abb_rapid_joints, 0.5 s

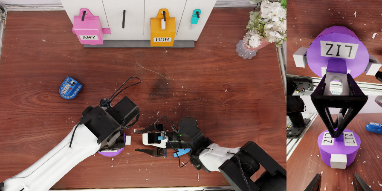R joints 39 106 23 58 -51 -18, 200 8 61, 0 97 -26, 100 -1 -4, 50. L joints -45 98 76 -73 1 -48, 198 106 100, -10 7 -99, 5 -100 -7, 28. Camera 159 2 859, 24 -1 -97, -2 -100 1
T_ROB_R: MoveAbsJ [38.9,105.7,23.4,58.2,-50.6,-17.6], vmax, fine, tool0;
T_ROB_R: g_MoveTo 49.8;
T_ROB_L: MoveAbsJ [-44.7,98.3,75.6,-73.2,0.6,-48.0], vmax, fine, tool0;
T_ROB_L: g_MoveTo 28.3;

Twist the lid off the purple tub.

T_ROB_R: MoveAbsJ [41.3,108.8,25.5,62.2,-47.9,-14.7], vmax, fine, tool0;
T_ROB_R: g_MoveTo 50.1;
T_ROB_L: g_MoveTo 0.0;
